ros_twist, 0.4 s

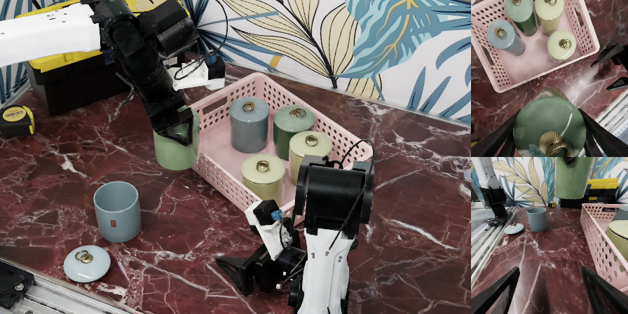R 203 -100 63, 21 95 -21, 97 -22 -2, 89. L 298 57 201, 25 -26 -93, -74 -68 -1, 79. Camera -595 -475 1060, 67 32 -67, 42 -91 -1

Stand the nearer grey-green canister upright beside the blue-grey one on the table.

right_twist: {linear: {x: 0.000, y: 0.000, z: 0.000}, angular: {x: 0.00, y: 0.00, z: 0.00}}
right_gripper: {position: 0.089}
left_twist: {linear: {x: -0.113, y: -0.022, z: 0.001}, angular: {x: 0.00, y: -0.01, z: -0.25}}
left_gripper: {position: 0.038}
